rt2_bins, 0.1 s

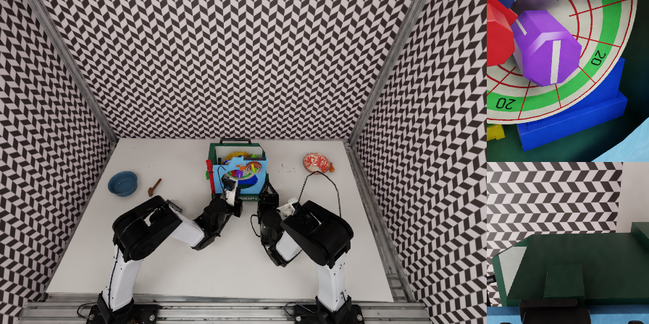R 380 -135 123, 100 -1 -3, -3 1 -100, 61. L 402 -31 80, 89 -41 -20, -41 -91 3, 0. Camera -109 -52 870, 64 0 -77, 0 -100 0

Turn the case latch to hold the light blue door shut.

0 128 128 128 128 127 128 87 128 128 128 128 128 128 255
